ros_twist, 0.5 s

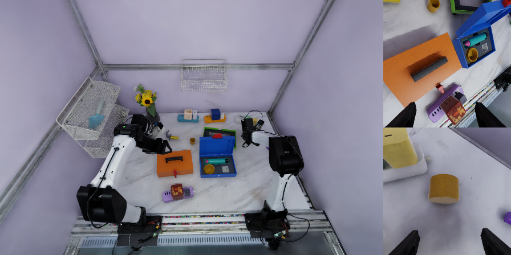R 476 -362 47, 48 -54 -69, -71 -70 5, 75. L 277 186 220, 17 -55 -82, -34 -81 47, 70. Camera -128 63 874, 64 -1 -77, -2 -100 0

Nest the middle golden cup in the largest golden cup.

right_twist: {linear: {x: 0.001, y: 0.000, z: 0.001}, angular: {x: 0.00, y: 0.00, z: -0.01}}
right_gripper: {position: 0.076}
left_twist: {linear: {x: 0.000, y: 0.000, z: 0.000}, angular: {x: 0.00, y: 0.00, z: 0.00}}
left_gripper: {position: 0.071}
